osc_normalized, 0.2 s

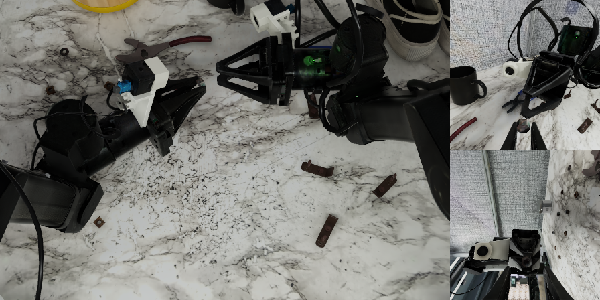R 381 20 137, -4 100 0, 0 0 -100, 34. L 359 67 136, 59 -80 -5, -80 -59 5, 14. Camera -1 9 858, 35 2 -94, 1 -100 -1

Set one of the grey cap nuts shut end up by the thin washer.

[-0.072, 0.087, -0.029, -0.041, -0.154, -0.012, 0.21, 0.096, 0.246, -0.049, 0.002, 0.309, 0.233, 1.00]
